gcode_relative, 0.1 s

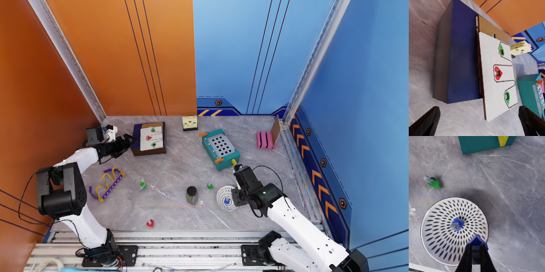R 206 -207 112, 46 11 -88, 25 -97 0, 9. L 462 310 121, 66 -46 -59, 7 -74 66, 92. Camera -134 -58 879, 65 0 -76, 0 -100 0

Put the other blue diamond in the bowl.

T1 G91 G1 X-2.8 Y3.1 Z-7.4 A0.0 B0.2 C0.6 S0.0
T2 G91 G1 X0.0 Y0.0 Z0.0 A0.0 B0.0 C0.0 S92.2
